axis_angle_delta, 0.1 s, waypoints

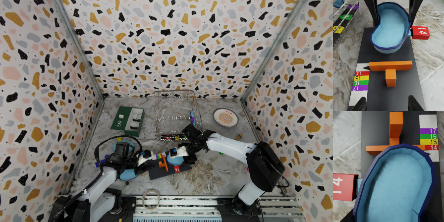R 210 -21 75, -13 48 -87, 97 26 0, 68. L 183 138 90, 23 -83 -51, -97 -26 -1, 46. Camera -110 67 870, 64 -1 -77, 1 -100 2

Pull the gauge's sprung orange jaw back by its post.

right rotation: -0.38 -0.41 -0.83 0.4; gripper: 5.5
left position: 1.8 -3.1 -1.3; rotation: 0.26 0.96 0.02 1.4; gripper: 4.7
